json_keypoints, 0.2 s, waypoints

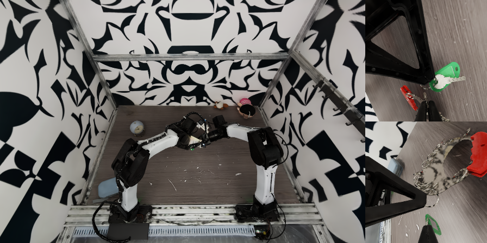R 357 -23 94, -13 90 -42, 60 -27 -75, 1. L 359 23 102, 40 -23 -89, -85 27 -45, 1. Camera -116 62 885, 62 -1 -78, -1 -100 1
{"right": {"points": [372.2, -131.1, 144.6, 350.3, -20.6, 101.8, 362.8, -26.1, 86.2]}, "left": {"points": [311.0, 50.0, 208.6, 349.8, 25.7, 97.2, 367.9, 19.9, 106.8]}}

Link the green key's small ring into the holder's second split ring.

{"right": {"points": [373.6, -130.5, 150.0, 352.2, -20.1, 107.1, 364.5, -25.3, 92.2]}, "left": {"points": [310.7, 49.0, 208.8, 349.2, 22.9, 97.8, 366.2, 17.4, 106.8]}}
